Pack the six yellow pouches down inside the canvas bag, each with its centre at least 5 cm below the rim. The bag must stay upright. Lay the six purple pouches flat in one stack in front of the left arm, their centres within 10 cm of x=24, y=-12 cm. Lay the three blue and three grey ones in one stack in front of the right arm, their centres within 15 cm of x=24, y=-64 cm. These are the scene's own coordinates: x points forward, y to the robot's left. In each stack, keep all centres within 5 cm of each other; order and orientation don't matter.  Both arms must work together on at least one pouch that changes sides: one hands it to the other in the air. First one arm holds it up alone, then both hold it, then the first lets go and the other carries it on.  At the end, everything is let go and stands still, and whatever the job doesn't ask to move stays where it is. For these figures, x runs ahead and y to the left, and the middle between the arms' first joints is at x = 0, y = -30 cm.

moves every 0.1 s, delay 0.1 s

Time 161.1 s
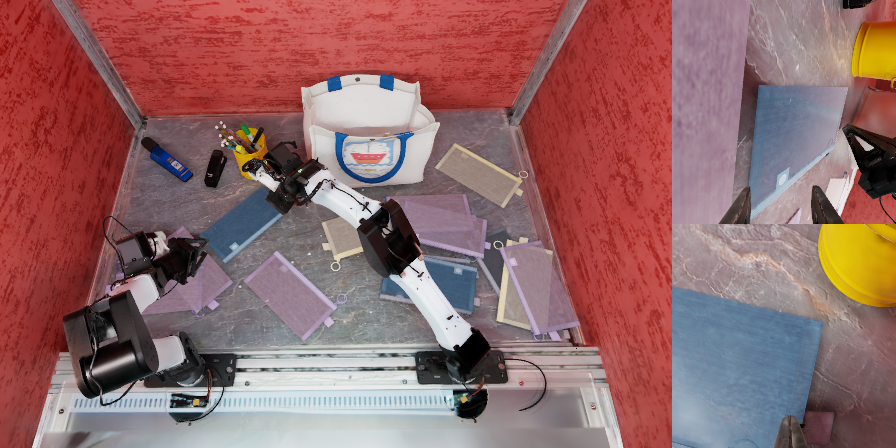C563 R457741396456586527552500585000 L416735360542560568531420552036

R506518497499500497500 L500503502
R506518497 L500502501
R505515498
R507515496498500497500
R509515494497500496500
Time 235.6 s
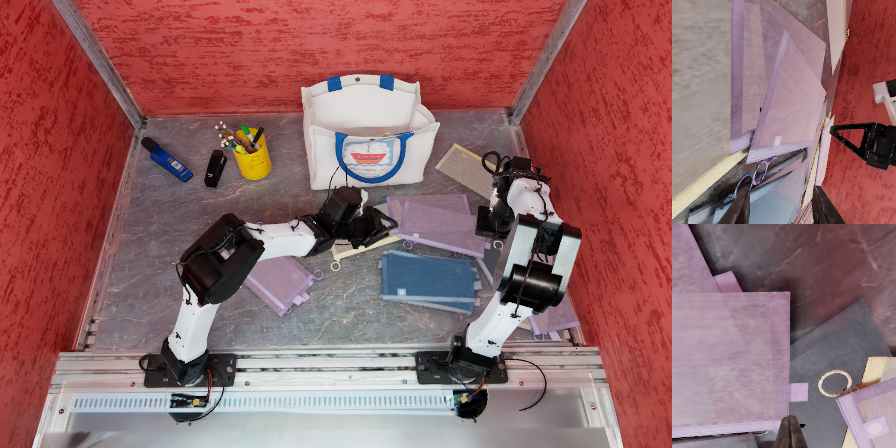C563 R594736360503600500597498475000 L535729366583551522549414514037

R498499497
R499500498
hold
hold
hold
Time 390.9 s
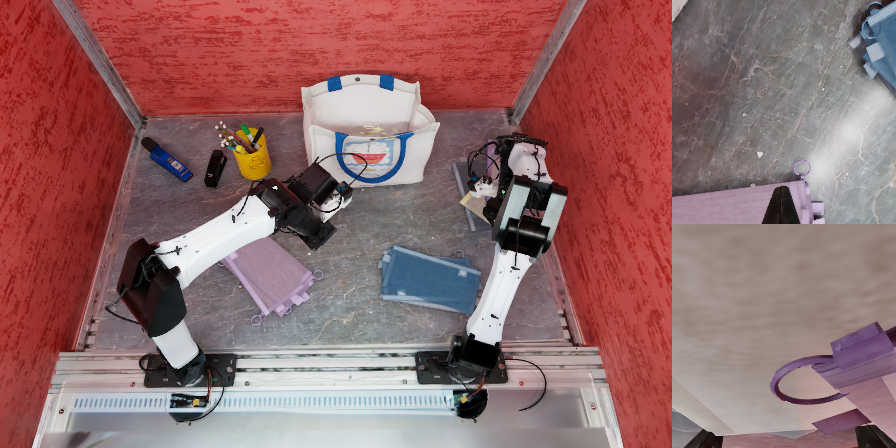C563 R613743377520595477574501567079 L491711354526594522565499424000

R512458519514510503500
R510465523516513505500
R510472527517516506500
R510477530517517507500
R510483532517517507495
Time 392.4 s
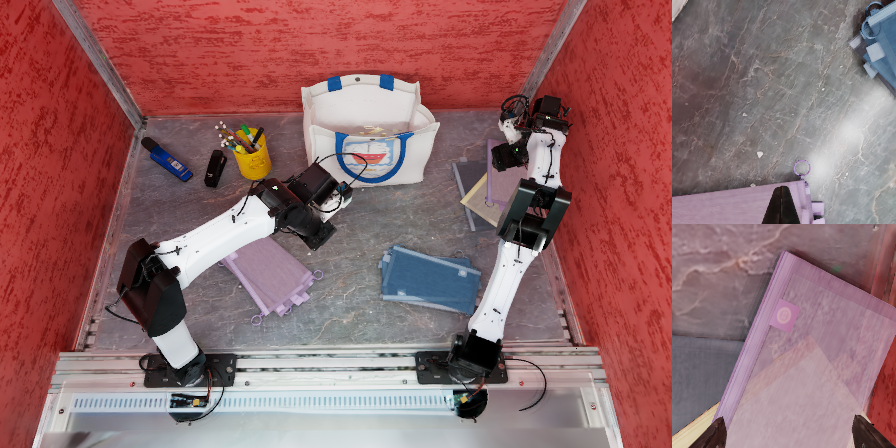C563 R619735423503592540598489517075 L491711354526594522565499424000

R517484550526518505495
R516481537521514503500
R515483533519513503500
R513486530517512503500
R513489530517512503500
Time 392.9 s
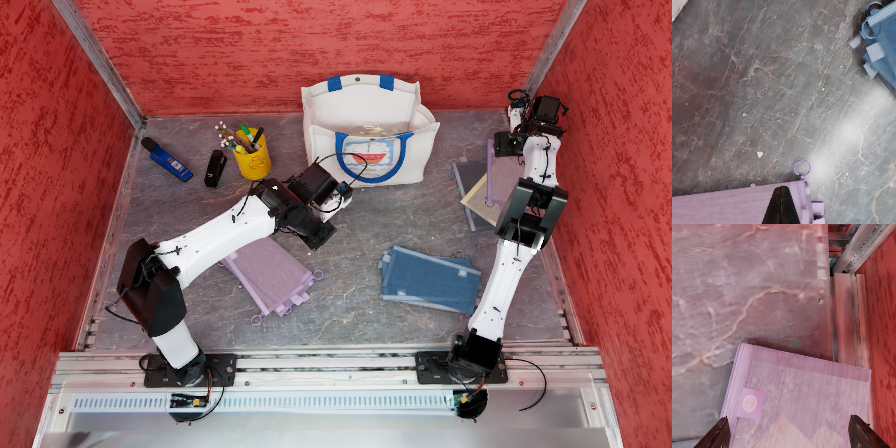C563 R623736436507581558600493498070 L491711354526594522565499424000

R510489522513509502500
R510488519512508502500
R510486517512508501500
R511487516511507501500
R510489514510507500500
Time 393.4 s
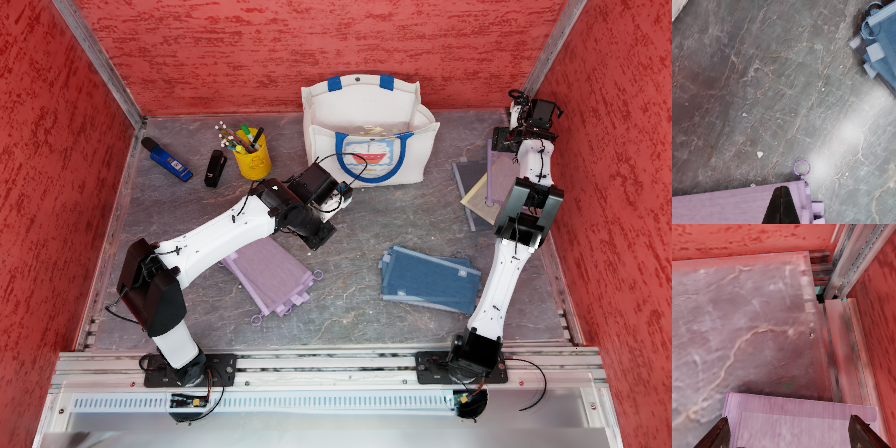C563 R624738443509575566599497490070 L491711354526594522565499424000

R510489513509506500500
R510487512509506500500
R510487512509506500500
R510487511509506499500
R510486508507505499500
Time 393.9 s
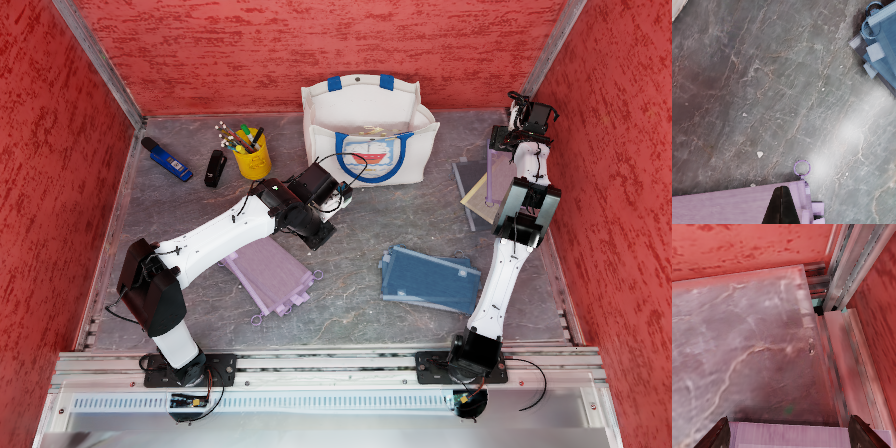C563 R624740446510570570599500486070 L491711354526594522565499424000

R509486506505504499500
R510484504505504498500
R510482504504504498500
R510481504505504497500
R510481503504503497500
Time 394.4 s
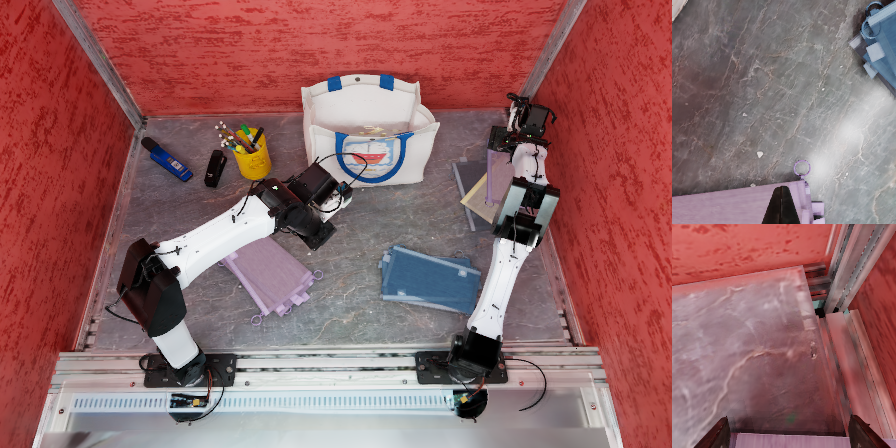C563 R624741447510570571599502484070 L491711354526594522565499424000

R510481503504503497500
R508483502503502498500
R507484502503502498500
R505484502503501499500
R503485503503501499500
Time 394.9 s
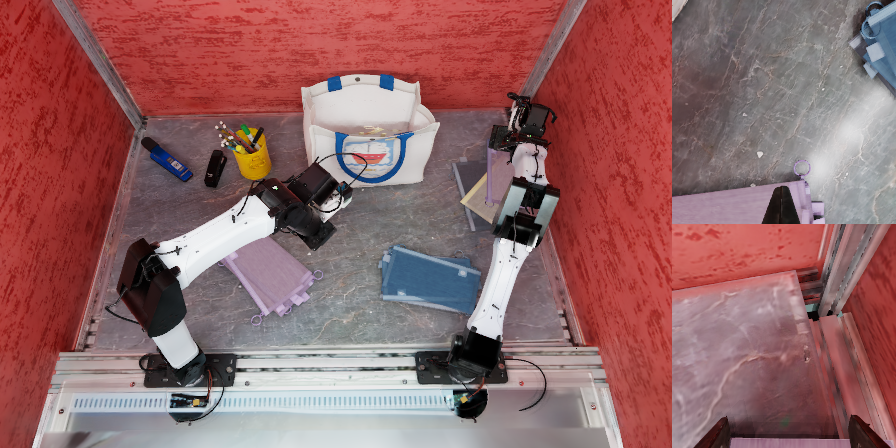C563 R625741447513569571598500482070 L491711354526594522565499424000

R502485502
R501486502
R500489501
R500489501
R500491501
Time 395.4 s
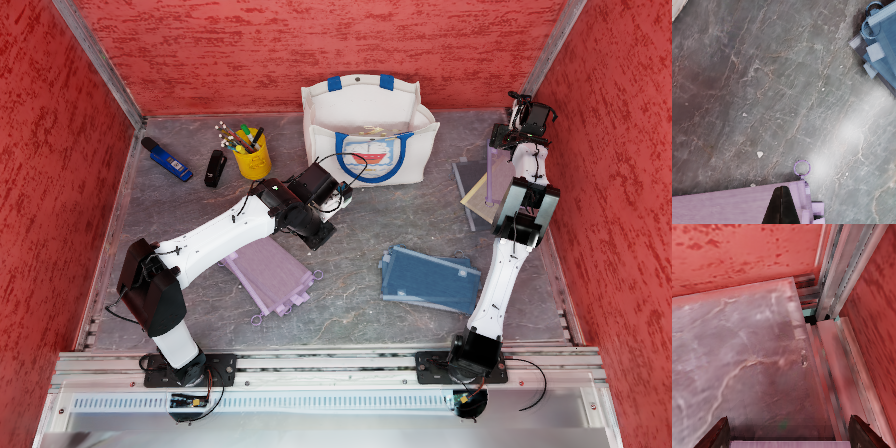C563 R625739448513568573598500482070 L491711354526594522565499424000

R500495500
hold
R499503500
R499504499
R500504499
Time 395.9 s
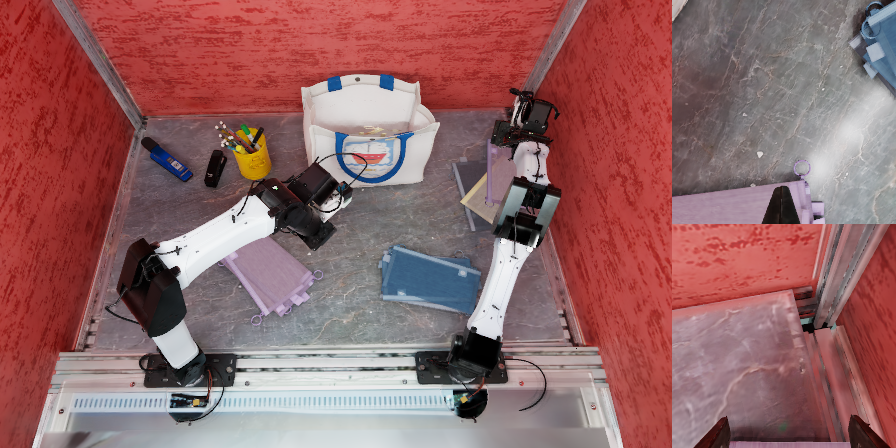C563 R626736448514566574598500482070 L491711354526594522565499424000

R500504499
R500504499
R499504499
R499504499
R499504499
R500504499
R500512499498500500500
R500518499
R500523500497499500500
R500526499497500500500
R500527499496500501500
R500531499496500501500
R501534498496500501500
R500534498496500501500
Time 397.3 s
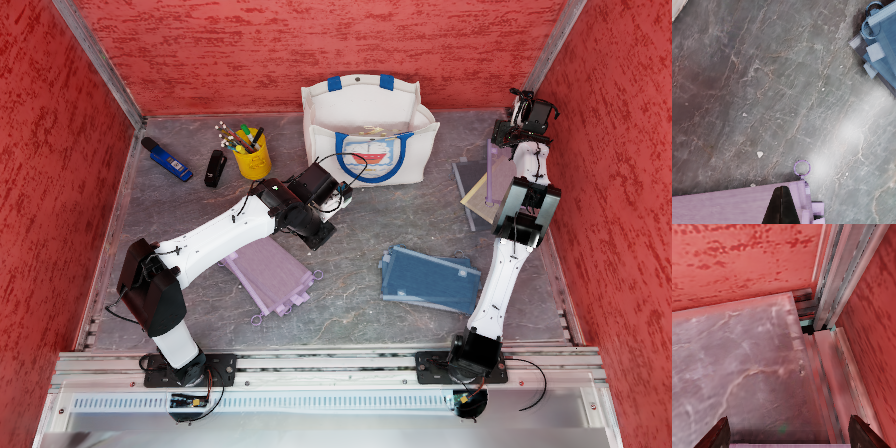C563 R626736448514566574598500482070 L491711354526594522565499424000

R500535498496500501500
R499537498496500501500
R500541497496500501500
R499541496495500501500
R499540495494500501500
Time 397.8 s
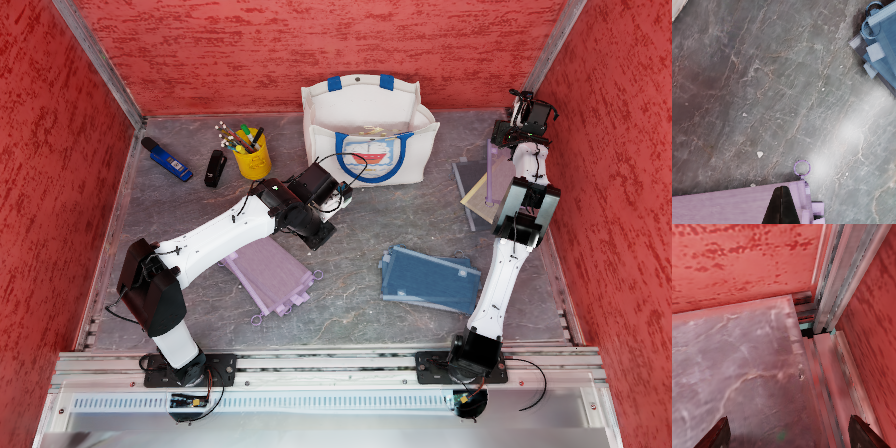C563 R626737449514565575598499482070 L491711354526594522565499424000

R499537495494500501500
R500535495495500501500
R500534495495500501500
R499534495495500501500
R499532495495500501500
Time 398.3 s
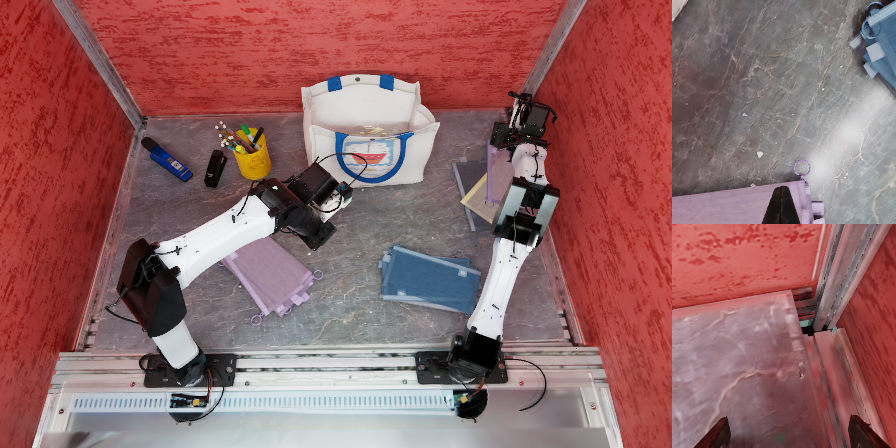C563 R626741449514565574598499482070 L491711354526594522565499424000

R499523495496500501500
R500508498
R499508497
R499508497
R499508497
R500508497
R499508497
R499508497
R499508497
R499508497
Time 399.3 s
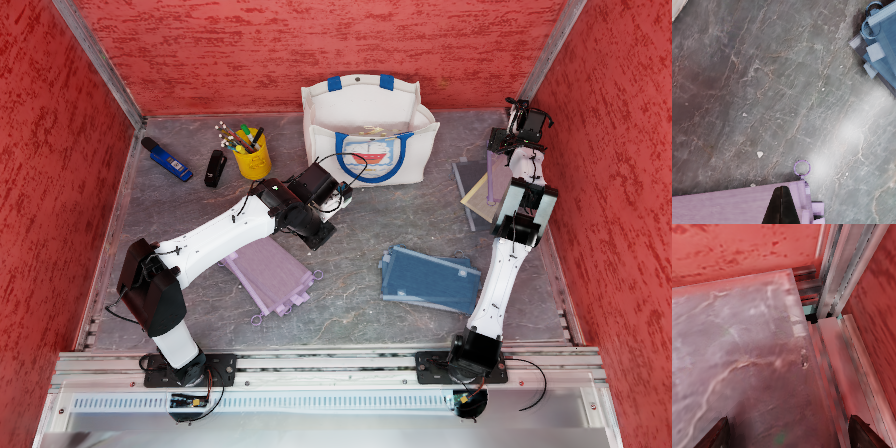C563 R626744449514566574598500482070 L491711354526594522565499424000

R499507497
R501507490495504502500
R503505483492509502500
R503506476489513503500
R504507468486516504500
R505506463484518504500
R503506460484518505500
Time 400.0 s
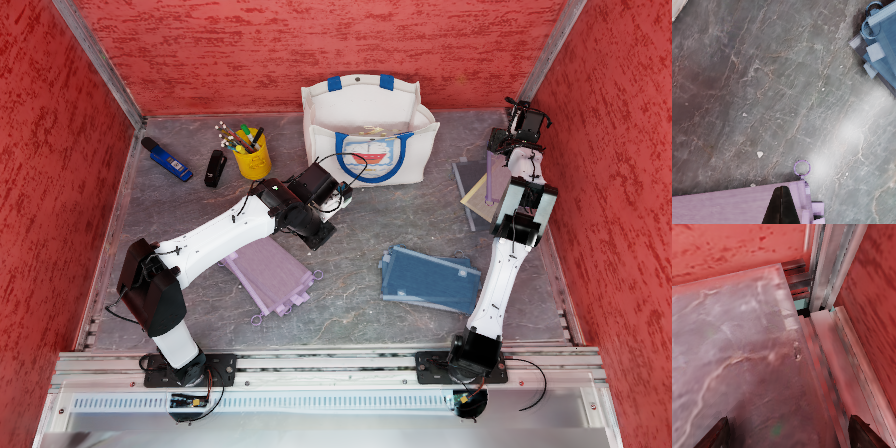C563 R626745446519569570596501473070 L491711354526594522565499424000

R501506459483518506500
R500506458484518506500
R499506458484518507500
R498507456484517507500
R497506457484517508500
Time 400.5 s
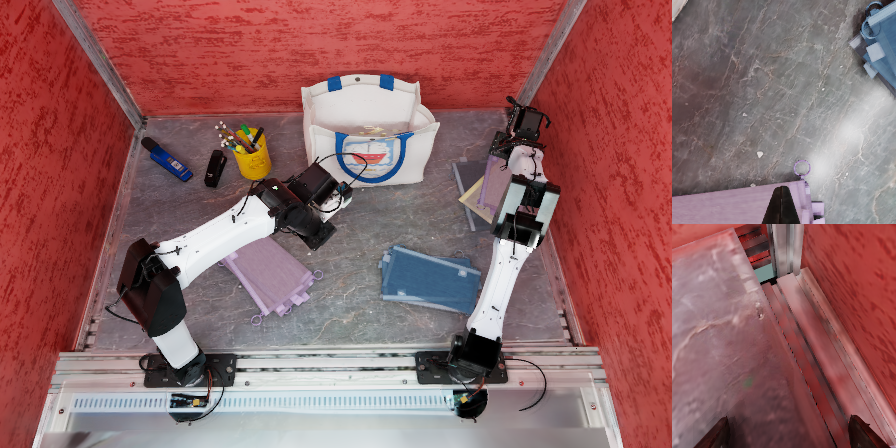C563 R628745437528576559590501456070 L491711354526594522565499424000

R496506456484517508500
R495506455484517508500
R494506454483516508500
R493505454483516508500
R492504454483515507500
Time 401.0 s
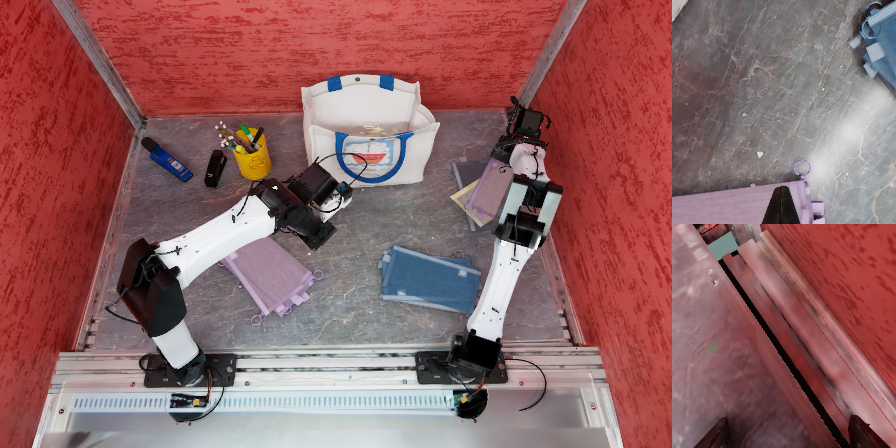C563 R628745429531583547581503442070 L491711354526594522565499424000

R491503453484515507500
R490503453485515506500
R489502453486515507500
R488502455487515507500
R486502456488515508500
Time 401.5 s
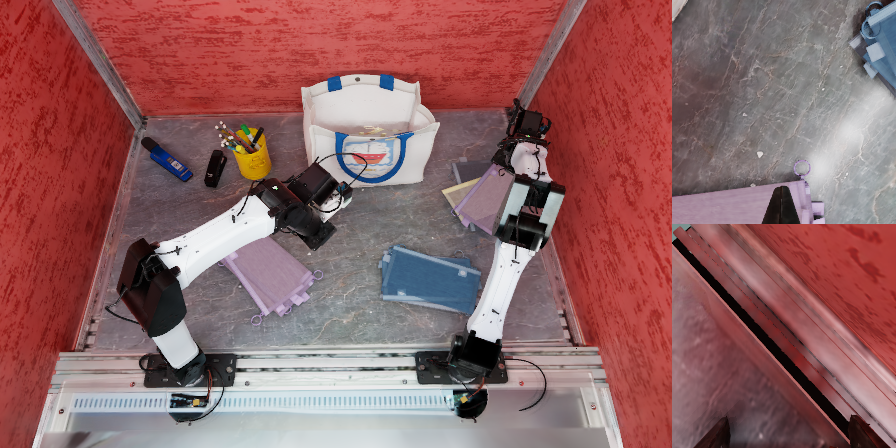C563 R628745420534587536571501430070 L491711354526594522565499424000

R484502457489514509500
R483502462490512509500
R483502466491510509500
R483502471493509509500
R484502472493508509500
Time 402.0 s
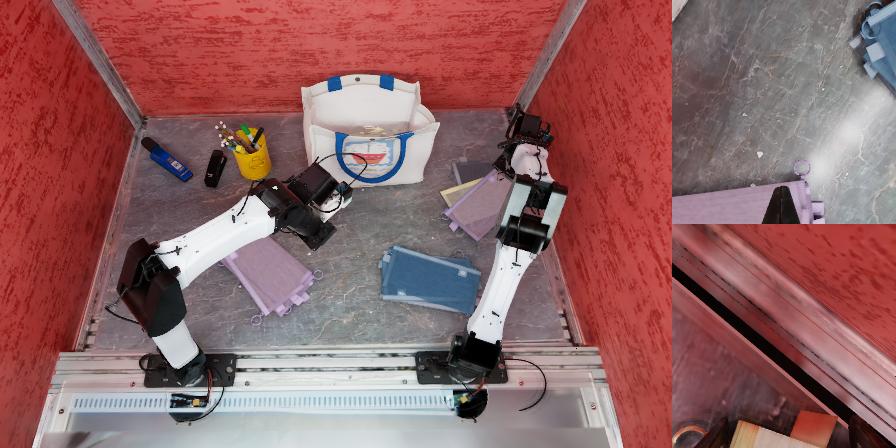C563 R627745413536589529563500422070 L491711354526594522565499424000

R484502472493508509500
R485502474494508509500
R484502474494507508500
R484501475494506508500
R484501478494505508500
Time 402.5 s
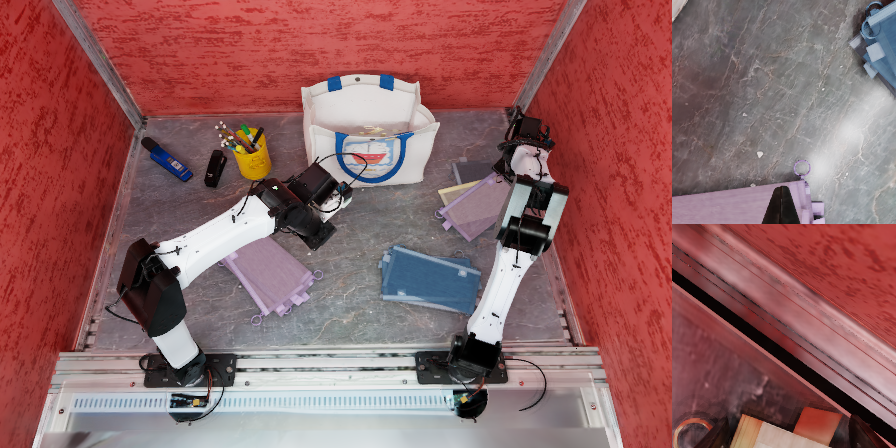C563 R626745409536590525558500419070 L491711354526594522565499424000

R486501482494504508500
R486501483495504507500
R486501483495503507500
R486501483495503507500
R486501483495503507500
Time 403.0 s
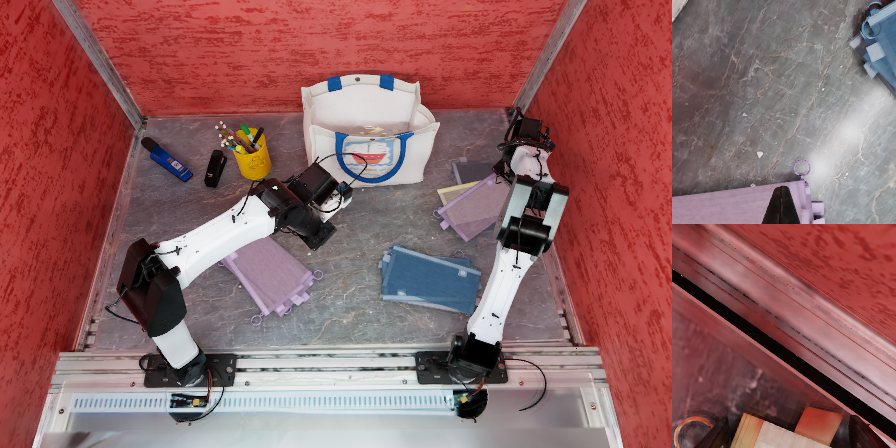C563 R625745409535590525557500418070 L491711354526594522565499424000

R488501485495503507500
R489501487495502506500
R490501489496501505500
R491501491497501504500
R493501493497501503500
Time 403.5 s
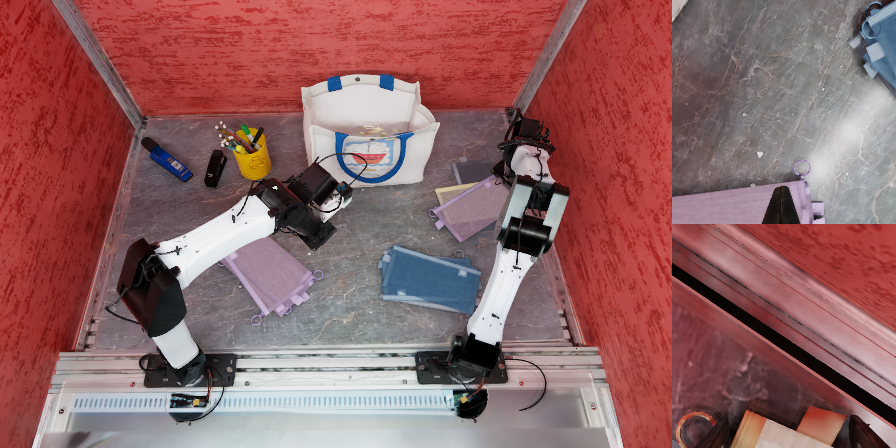C563 R623745406532592521555500417070 L491711354526594522565499424000

R495501496
R497501498
R497501498
R497501499
R498501499
R498501499
R498500499
R498501499
R498501499
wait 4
R499497500500499500500
R499494500501500499500
R497494497501502499500
R495495495501505499500
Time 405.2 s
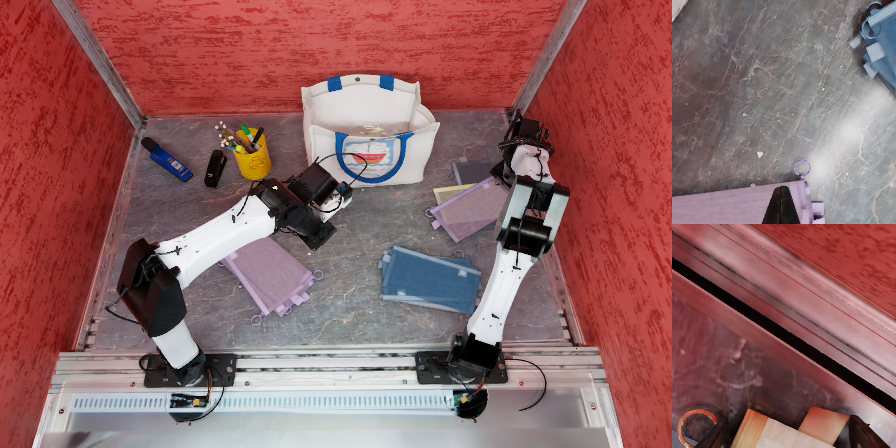C563 R622745404531593519553500415070 L491711354526594522565499424000

R493495493501507498500
R491495493501509498500
R489495492501509498500
R488496492501509498500
R487496491500508499500
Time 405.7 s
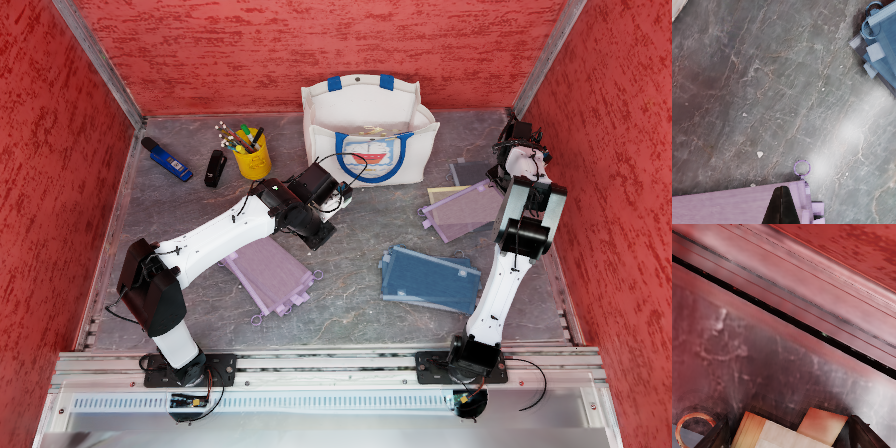C563 R618745400532593516544500410070 L491711354526594522565499424000

R486496492499507500500
R485497493499506501500
R484497493499505502500
R483497492499504502500
R482497493499504502500
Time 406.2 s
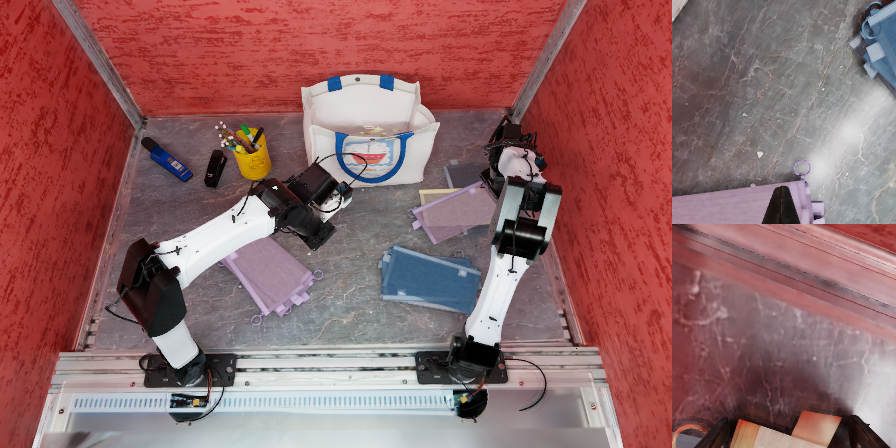C563 R612745397531594511534500406070 L491711354526594522565499424000

R482497494499503502500
R484497495499502502500
R487497496
R488497497500499501500
R489496498500499501500
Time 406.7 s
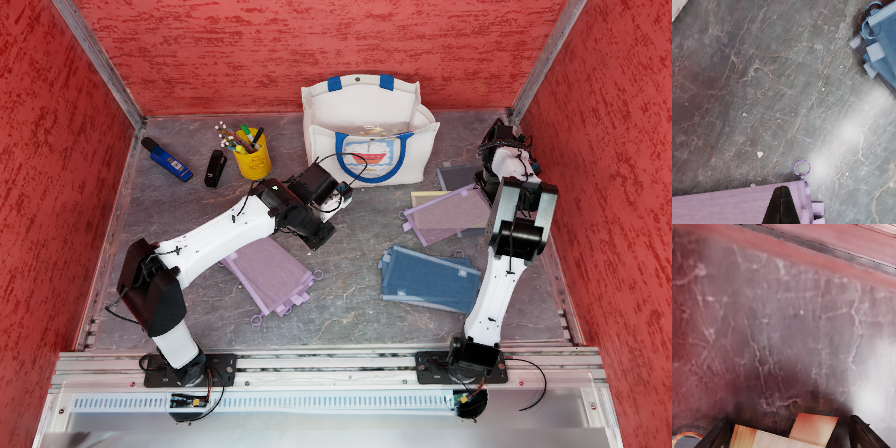C563 R607745394529595508529500404070 L491711354526594522565499424000

R489496499
R490496500
R491496501500497500500
R492496503501496500500
R494496504501496499500
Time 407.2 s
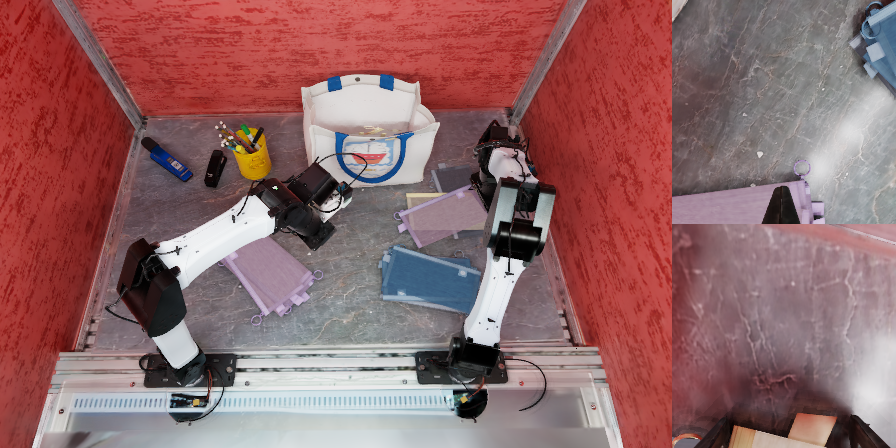C563 R604745393527596507527499404070 L491711354526594522565499424000

R495496504501496499500
R496496505501496499500
R497496505501496499500
R497496505501496499500
R497496505501496499500
R498496505501496499500
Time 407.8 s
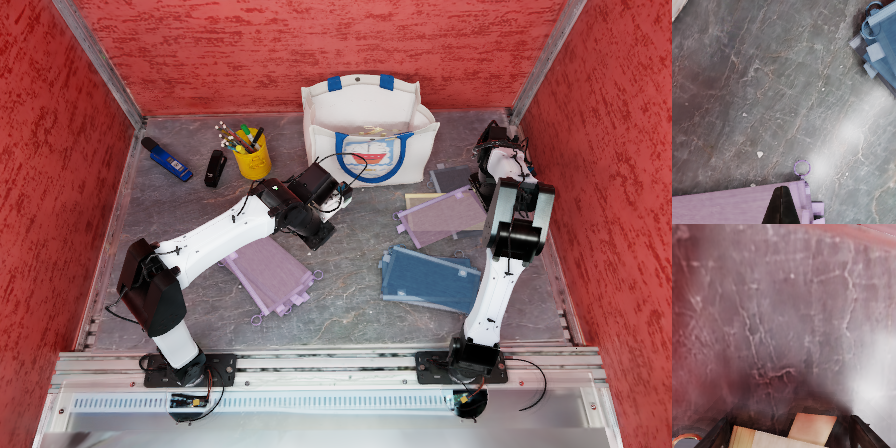C563 R603745393527596506527499404070 L491711354526594522565499424000

R499496505501496499500
R500496505502496499500
R500496505502497499500
R501496505502498499500
R501496505
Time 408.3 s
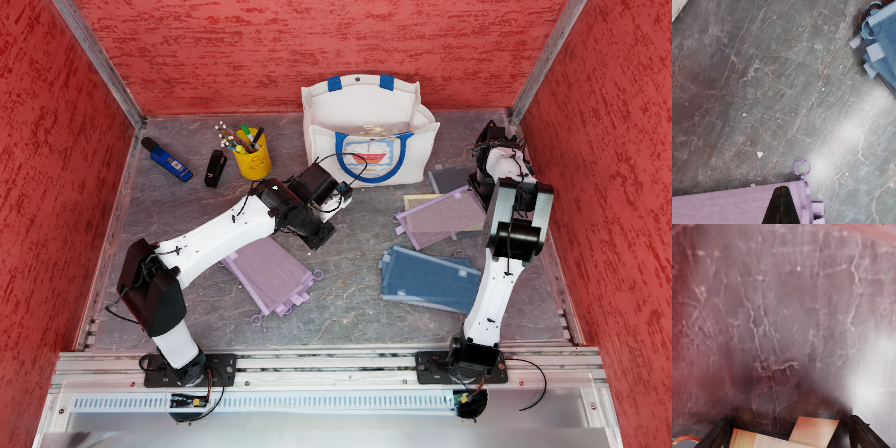C563 R602745393526596506530498405070 L491711354526594522565499424000

R502496505
R503497505
R503497504
R502497505
R502497505
R502497504
R502497504
R501497503
R501497503
R502497503
R502497502
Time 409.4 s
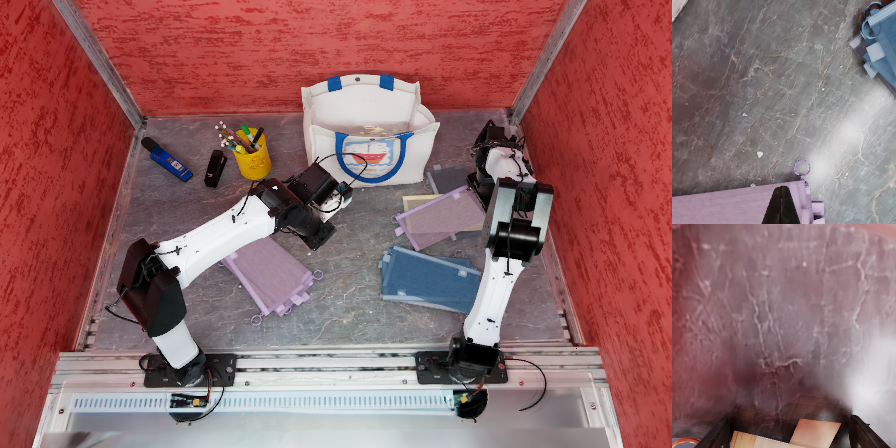C563 R602745393526596507531498405070 L491711354526594522565499424000

R502497502
R502497502
R502497502
R502498502
R502497502
R502497501
R503496501501501498500
R503494500501502498500
R502494497502504498500
R502494494502506498500
R499494488502509498500
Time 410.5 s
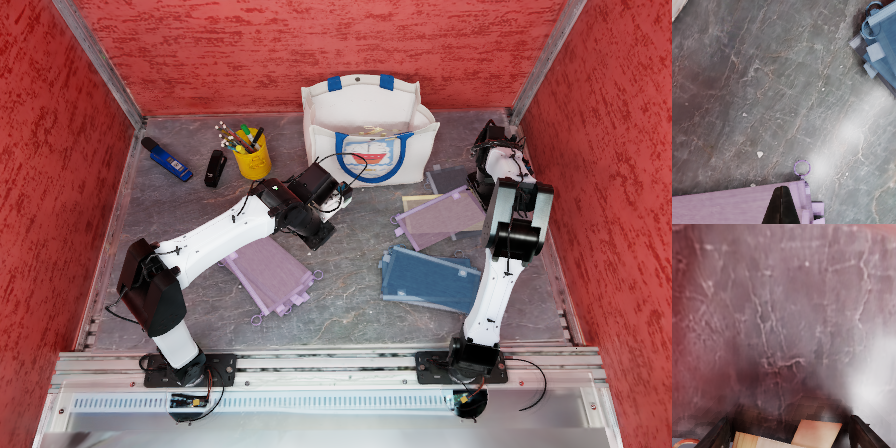C563 R602744393526596508529500404070 L491711354526594522565499424000

R497496482501510498500
R494498478500511498500
R492498477499511498500
R491498479499511498500
R491498482499511499500
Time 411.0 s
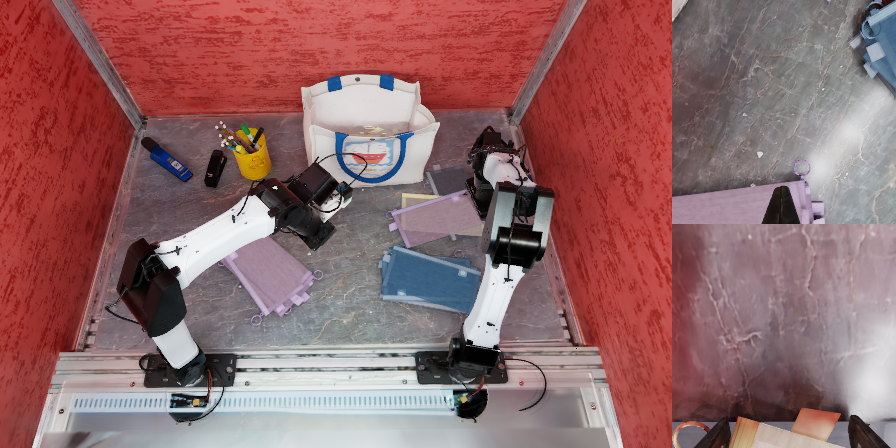C563 R599744387527596505519500402070 L491711354526594522565499424000

R493499484499509499500
R494499486499508499500
R494500487498507498500
R494499488498506498500
R493499487498505499500
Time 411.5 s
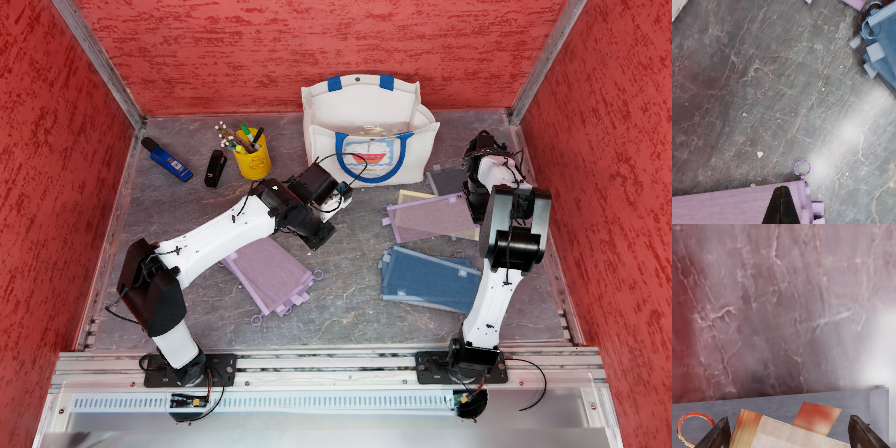C563 R595743385527596505511502401070 L491711354526594522565499424000

R496499487498504499500
R496499488498503499500
R495500490498502499500
R496500491497502499500
R498500492497502499500
